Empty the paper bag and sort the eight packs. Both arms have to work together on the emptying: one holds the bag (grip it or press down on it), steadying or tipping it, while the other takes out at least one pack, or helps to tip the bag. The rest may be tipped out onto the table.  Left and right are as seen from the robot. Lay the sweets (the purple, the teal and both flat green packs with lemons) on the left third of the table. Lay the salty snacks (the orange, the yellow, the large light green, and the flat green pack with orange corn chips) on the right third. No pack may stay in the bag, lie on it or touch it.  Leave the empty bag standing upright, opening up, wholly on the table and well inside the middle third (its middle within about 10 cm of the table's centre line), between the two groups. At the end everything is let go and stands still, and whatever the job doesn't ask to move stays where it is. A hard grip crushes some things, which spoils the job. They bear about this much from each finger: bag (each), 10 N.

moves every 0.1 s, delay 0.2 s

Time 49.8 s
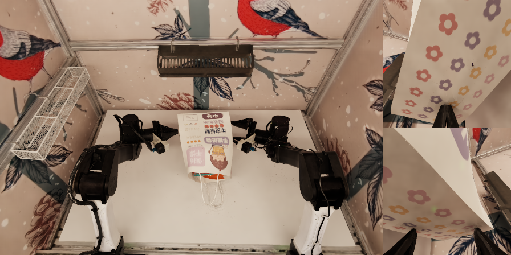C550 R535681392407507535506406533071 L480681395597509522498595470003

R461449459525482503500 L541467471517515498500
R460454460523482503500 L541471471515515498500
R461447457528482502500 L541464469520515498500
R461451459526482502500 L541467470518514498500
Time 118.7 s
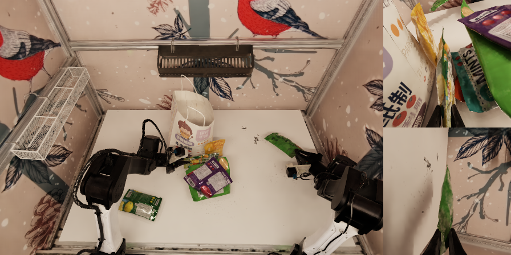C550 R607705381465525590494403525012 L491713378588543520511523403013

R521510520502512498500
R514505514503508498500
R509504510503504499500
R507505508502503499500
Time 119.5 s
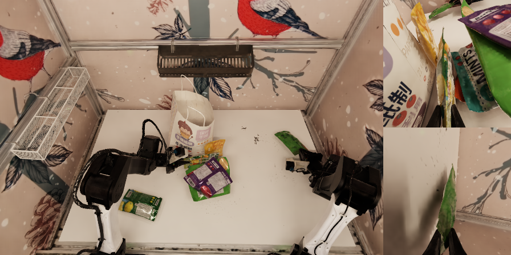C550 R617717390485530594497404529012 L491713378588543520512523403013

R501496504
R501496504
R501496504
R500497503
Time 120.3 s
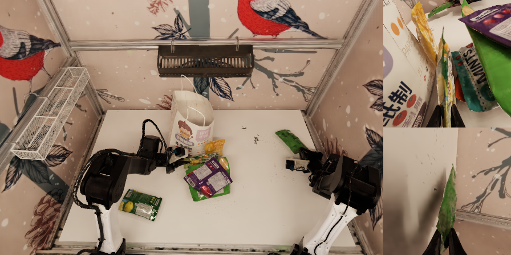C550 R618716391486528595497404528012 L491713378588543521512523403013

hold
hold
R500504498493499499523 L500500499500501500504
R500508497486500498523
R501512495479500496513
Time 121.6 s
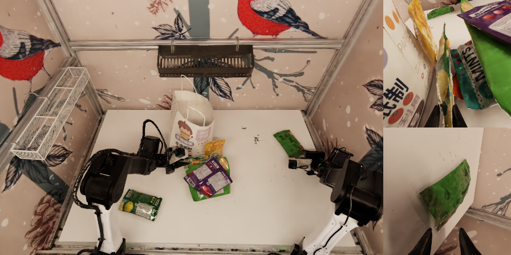C550 R620717384488554583500416555034 L491714378587544520512521403016

R434452493481484532500 L502497501
R416464496475480537500 L502497501
R404476491469477540500 L501498501
R402487488464477541500 L500499502
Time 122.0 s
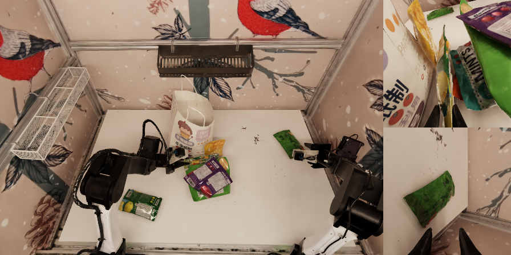C550 R612700385474557578508421560034 L491713378588544520511522403016

R404495486461478541500
R404502484457478537500
R405502483456479534500
R407506484455479529500
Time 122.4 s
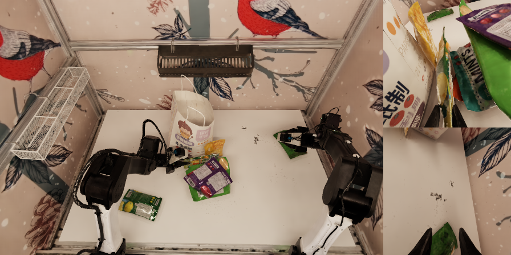C550 R586692392439558554513439579034 L491713378588543520511522403016

R410509482453480526500
R416511479455482522500
R422511476457485519500
R441506471465491515500
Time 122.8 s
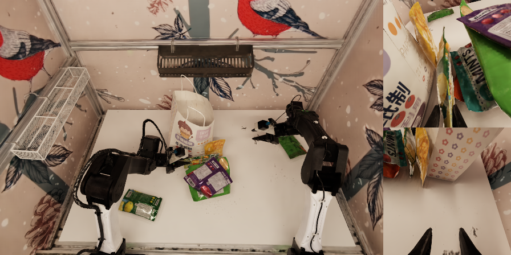C550 R558696399418554520502468595034 L491713378588543520511522403016

R457501471473496511500
R473496473479500509500
R482496480484502507500
R490491485489502506500
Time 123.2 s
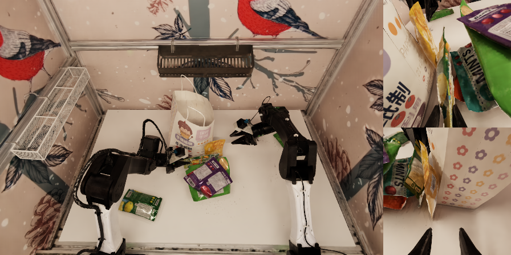C550 R538702397412548497491490599034 L491713378588543520511522403016

R494484488492502506500
R496478489494501506500
R496477488494500506500
R496477486494500506500
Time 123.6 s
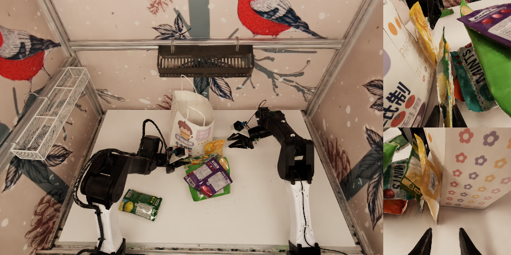C550 R536706396412547496493496600034 L491713378588543520511522403016

R496476486494500506500
R497478487494500505500
R497484489494500504500
R498494491494500502500
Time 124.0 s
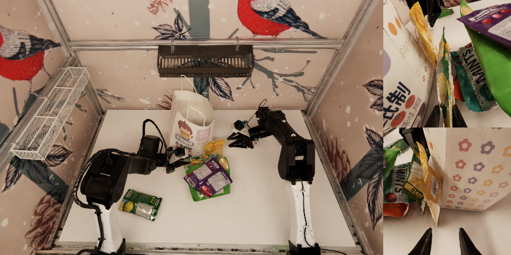C550 R536703396411545496494496600034 L491713378588543520511522403016

R500501494495500501500
R501504496497500500500
R501504498
R501504500
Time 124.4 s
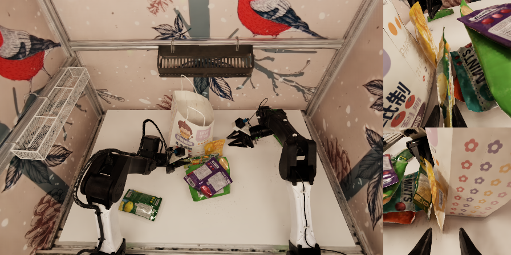C550 R535699394409541494494500600034 L491713378588543520511522403016

R501502501
R501502502
R501502502
R501502501
R501502501
R501502502
R501502501
R501501501
R500501501
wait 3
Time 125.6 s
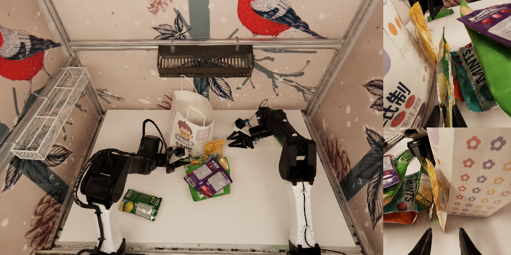C550 R535700393409541494494501600034 L491713378588543520511522403016

hold
R496503497500498499500 L500500500499499500494
R492506494500496499500 L500500499499499500494
R487508493500496499500
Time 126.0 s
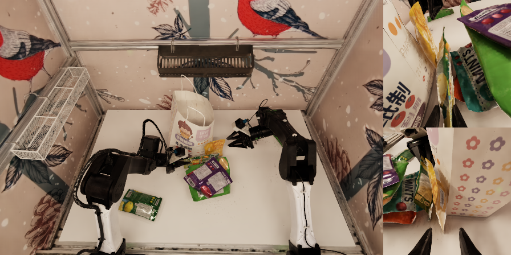C550 R535700393409541494494501600034 L491713378588543520511522403015

R482511492499495499500
R482513493498496499500
R483515494498497499500
R486516496
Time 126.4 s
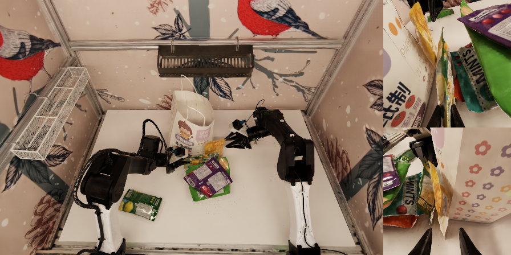C550 R531700392409541491490499600034 L491713378588543520511522403012

R488516497497499499500
R492512499
R495509500
R498509500
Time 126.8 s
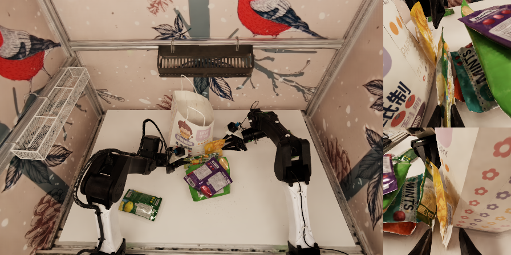C550 R527702391410541489487499599034 L491713378588543520511521403012

R499509500497500499500
R498509499497500499500
R498509499497500499500
R499509499497500499500
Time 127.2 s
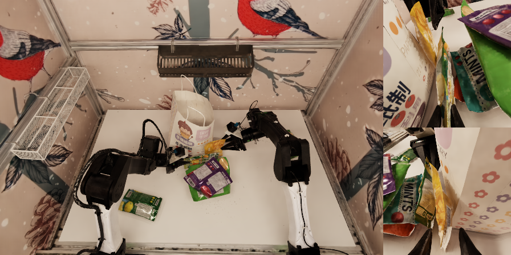C550 R527702391410541489487498599034 L491713378588543520511522403012

R499509499
R499507500
R499503500
hold
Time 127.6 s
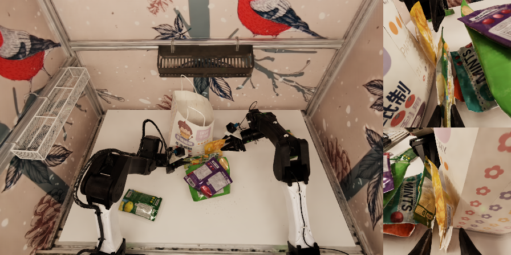C550 R526704391410541488487500599034 L491713378588543520511522403012

R500497501
R501497501
R501498501
hold
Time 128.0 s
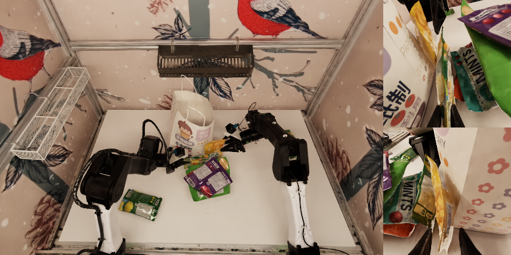C550 R526705391410541488487501599034 L491713378588543520512522403012

hold
hold
hold
R501499500501500500480
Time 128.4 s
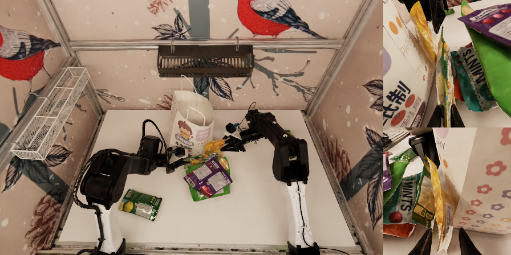C550 R526704391410541488487501599034 L491713378588543520512522403012

R500499500501500500480
R500499500501500500489
hold
hold
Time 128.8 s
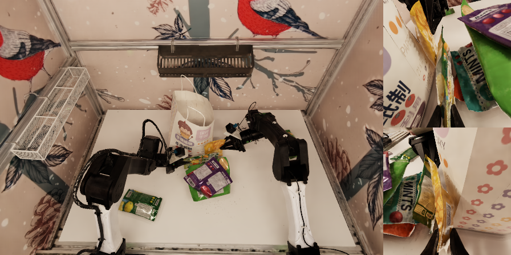C550 R526704391410542488487501599015 L491713378588543520512522403012

hold
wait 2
L494497499
L489494498
L480492495
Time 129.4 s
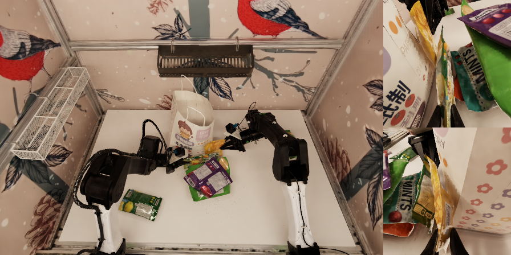C550 R526705391410542488487501599015 L491713378588543520512522403012

R500498500 L473489494
R500497500 L464487492502502498500
R500497500 L459485489503504497500
R500497500 L456484486504505496500
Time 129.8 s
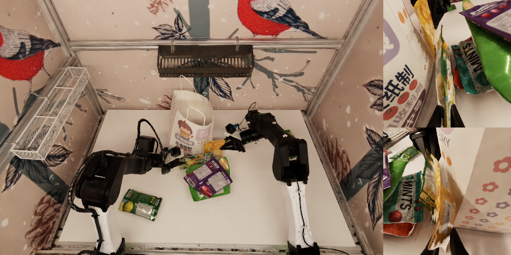C550 R526705391410542488487501599015 L484713377586546522514519403012

R500497500 L456483483504505496500
R500498500 L457482483504504495500
R500497500 L458481484504504494500
R500498500 L457479486504502494500
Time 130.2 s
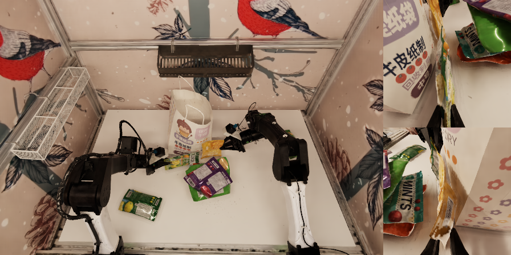C550 R526705391410542488487501599015 L468711376584548524517519403012

R500498500 L457476489505501494500
L463475491506501493500
L469476492506501493500
L485479494505502492500
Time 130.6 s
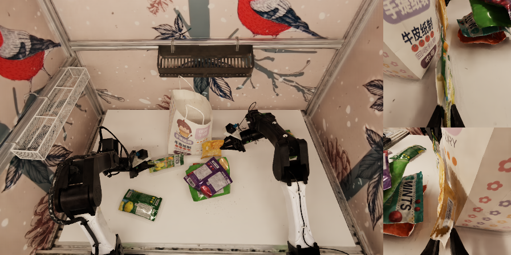C550 R526705391410542488487500599015 L451710373582550528521519404012

L497482497504503492500
L505484499504504492500
L505484502505503492500
L505484504505502492500
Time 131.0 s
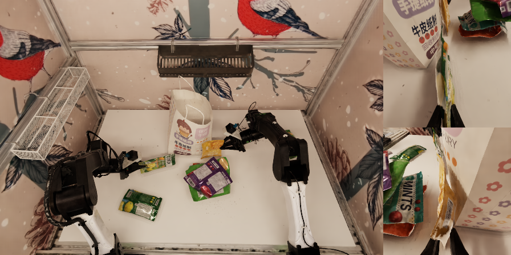C550 R526705391410542488487500599015 L444708371582550529521520404012

L505485504505502492500
L504486504504502493500
L503489503503501494500
L502494502501501495500
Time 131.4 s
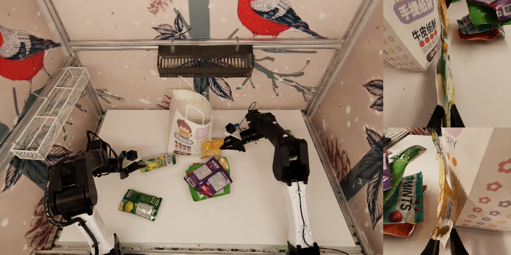C550 R526705391410542488487500599015 L444706371583547529520522405012

L501499500500500497500
hold
L499503500
L499504500
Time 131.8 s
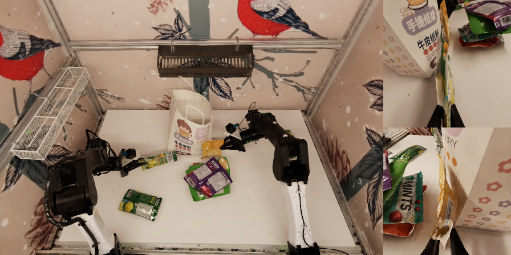C550 R526705391410542488487500599015 L445703372586542529520524405012

L499504499
L499504499
L499503499
L500503499
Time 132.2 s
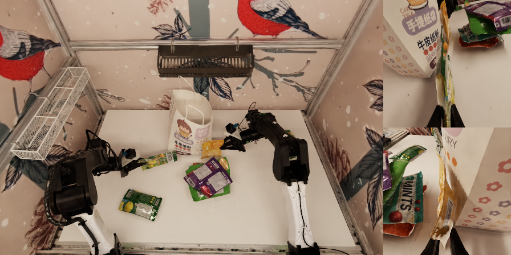C550 R526705391410542488487500599015 L445703372586542529520523405012

L500502499
L501502499
L501502499
L500502499
L500502499
L501502498
L501502499
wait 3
R500500500500500500505 L490500505509496504500
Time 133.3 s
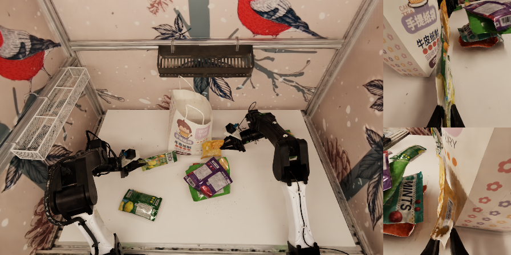C550 R526705391410542488487500599015 L445704372586542529521522405012

R500500500500500500505 L481499509517493508500
L471496514526489512500
L463488523535486517500
R499501499 L459484533538484521500
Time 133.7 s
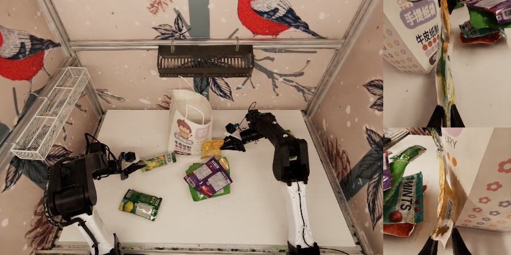C550 R526704391410542488487500599019 L443707371584542534524527407012

R498501498 L458484539539483524500
R497501498 L457484547537481528500
R495499499 L457483551535479531500
R495497500 L457483556531476533500
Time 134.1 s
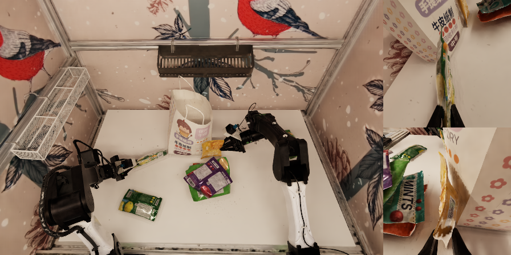C550 R526706390410542488487502599019 L434708376572540556530555422012

R496497501 L458487559528474534500
R497497502 L459491560524472534500
R498498502 L459491561523471535500
R499498502 L457489564522470535500
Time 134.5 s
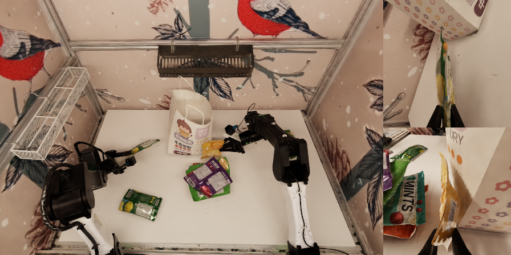C550 R525706389410542488487501599019 L425710389549541577524579443012

R499498502 L455487568522470535500
R499498501 L459489557518474528500
R499498501 L465491544515478521500
R499498501 L472489529512483515500
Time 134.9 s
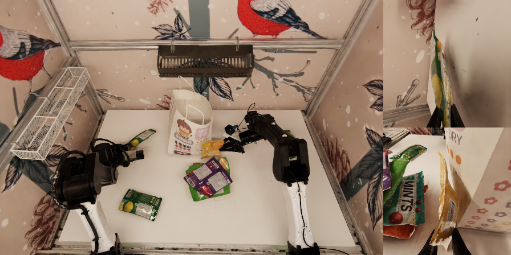C550 R525706390410542488487501599019 L420716405522541589510589456012

L477489521511487511500
L481490516510490508500
L483491514509492507500
L486488512508493506500
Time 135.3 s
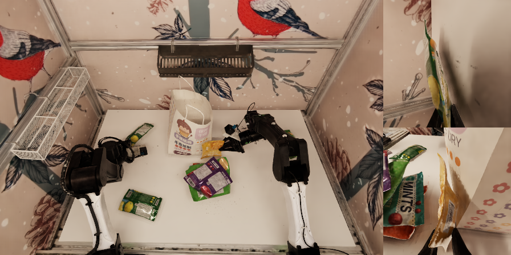C550 R525705390410542488487501599019 L417720412510538592504592461012

L487487510507493505500
L488487509506494504500
L488487509506494504500
L488487509506494504500
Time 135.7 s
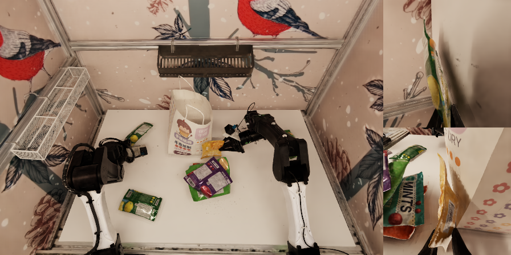C550 R525705390410542488487501599019 L417720413509536593503593463012

L488487509506494504500
L489487508506494504500
L492487506505496503500
L495488505505498503500
L498489504504499502500
